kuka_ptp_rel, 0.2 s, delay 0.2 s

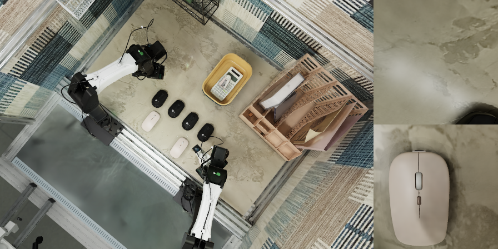R joints 22 65 47 -70 0 -57, 161 -244 105, 4 1 -100, 98 -21 4, 84. L joints -12 101 80 -69 0 -43, 319 240 105, -1 0 -100, 53 -85 -1, 92. Camera 202 -97 1187, 3 5 -100, 62 -79 -2

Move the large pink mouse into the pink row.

R: PTP_REL {A1 0.31, A2 -0.13, A3 -0.10, A4 -0.16, A5 0.14, A6 0.39}
R: GRIP(84.4)
L: GRIP(92.6)
